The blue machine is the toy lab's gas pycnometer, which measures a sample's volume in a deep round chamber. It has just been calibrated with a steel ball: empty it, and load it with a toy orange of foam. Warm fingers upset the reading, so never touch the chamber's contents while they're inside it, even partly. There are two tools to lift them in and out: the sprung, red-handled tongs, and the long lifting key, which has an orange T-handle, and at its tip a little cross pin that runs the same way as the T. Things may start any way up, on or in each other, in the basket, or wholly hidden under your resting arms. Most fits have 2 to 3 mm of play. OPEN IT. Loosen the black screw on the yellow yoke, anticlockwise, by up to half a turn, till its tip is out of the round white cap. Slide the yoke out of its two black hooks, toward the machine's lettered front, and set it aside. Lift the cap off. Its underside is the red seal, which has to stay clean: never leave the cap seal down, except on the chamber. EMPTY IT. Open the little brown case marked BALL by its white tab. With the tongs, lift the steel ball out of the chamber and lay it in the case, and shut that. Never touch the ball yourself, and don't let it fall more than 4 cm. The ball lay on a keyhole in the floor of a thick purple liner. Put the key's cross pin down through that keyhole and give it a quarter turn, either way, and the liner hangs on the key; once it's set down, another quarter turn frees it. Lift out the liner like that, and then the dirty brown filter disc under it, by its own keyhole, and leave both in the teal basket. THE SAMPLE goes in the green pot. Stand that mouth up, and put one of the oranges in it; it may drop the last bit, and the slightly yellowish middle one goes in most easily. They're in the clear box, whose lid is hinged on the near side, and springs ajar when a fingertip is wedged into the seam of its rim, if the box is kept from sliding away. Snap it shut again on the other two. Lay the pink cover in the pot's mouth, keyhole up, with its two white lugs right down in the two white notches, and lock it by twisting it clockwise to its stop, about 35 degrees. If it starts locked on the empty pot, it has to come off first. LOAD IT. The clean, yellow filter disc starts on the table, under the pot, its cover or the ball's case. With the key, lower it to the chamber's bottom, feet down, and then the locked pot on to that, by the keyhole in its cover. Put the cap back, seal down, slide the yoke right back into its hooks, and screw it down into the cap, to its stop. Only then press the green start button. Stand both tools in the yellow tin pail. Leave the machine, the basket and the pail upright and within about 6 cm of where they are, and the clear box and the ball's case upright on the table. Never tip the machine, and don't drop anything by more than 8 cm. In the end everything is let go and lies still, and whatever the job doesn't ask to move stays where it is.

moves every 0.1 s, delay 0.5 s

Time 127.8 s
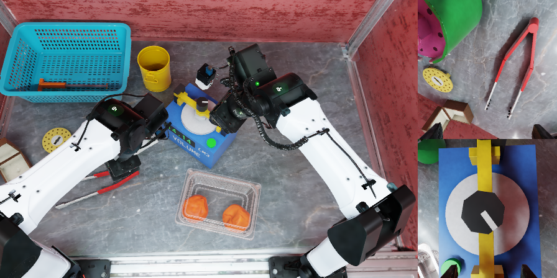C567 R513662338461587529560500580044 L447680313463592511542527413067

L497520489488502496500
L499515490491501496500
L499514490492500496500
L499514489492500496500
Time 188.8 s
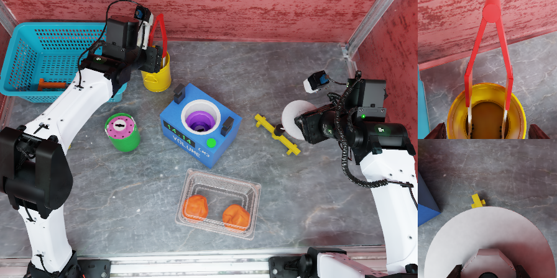C567 R567664337477580556593500538036 L469670391524562575595500469061

hold
L495502500498496498482
L490502499495491496482
L479502498493485493482
L471501496491480491491
L464498496491476490495
L460494495491474490500
L460491495492473489500
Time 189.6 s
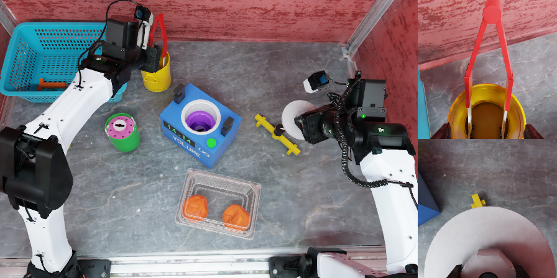C567 R567664337477580556593500538036 L469670391524562575596498471044

L460486495494472489500
L460483495496472490500
L460482495497472490500
L460483495497472491500
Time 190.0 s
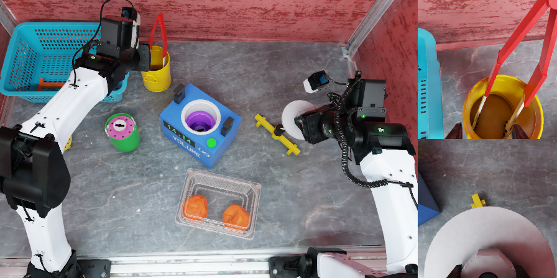C567 R567664337477580556593500538036 L461674390516567572599488490036

L459485495497472491500
L459487494498472491500
L459490493497471491500
L459492492497471492500
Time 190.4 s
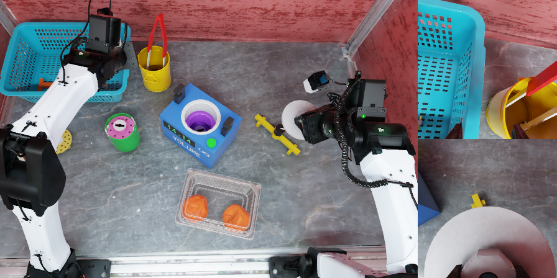C567 R567664337477580556593500538036 L448674389503572570595477519036

L459491493498471492500
L459495492498471493500
L458501491497471493500
L459503491497471494500
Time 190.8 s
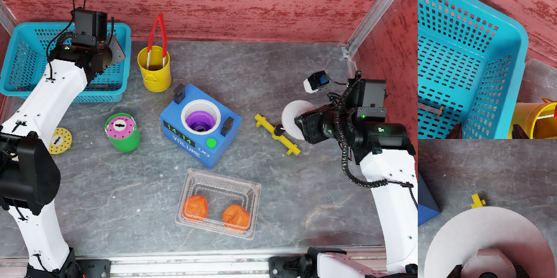C567 R567664337477580556593500538036 L438673389494574567586470541036

L459505492497471494500
L459509493497470494500
L458514492496470494500
L458517491496470495500
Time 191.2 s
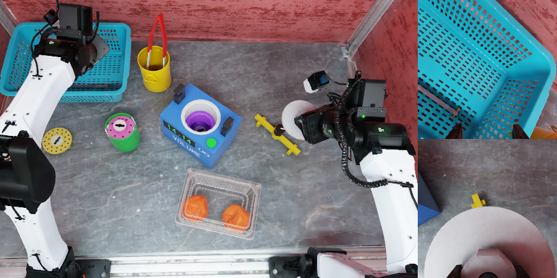C567 R567664337477580556593500538036 L426670387482575564567462563036

L458516490496470496500
L458515491497471496500
L458515491498472497500
L459517490498473498500
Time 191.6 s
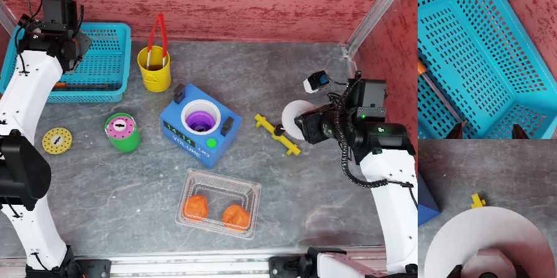C567 R567664337477580556593500538036 L415670387472576559545456578036

L459519489497473499500
L466525491495477500500
L472529491493481500500
L481526490492487501500
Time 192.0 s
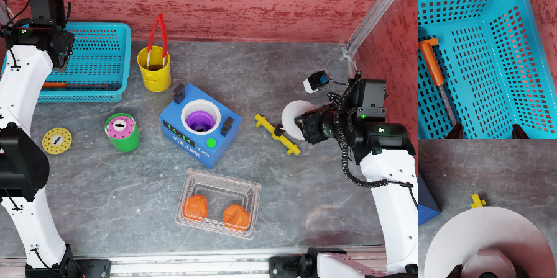C567 R567664337477580556593500538036 L403672387462577551520453586036

L489526490491492502500
L493523491490495502500
L494522492490496503500
L495522493490497503500
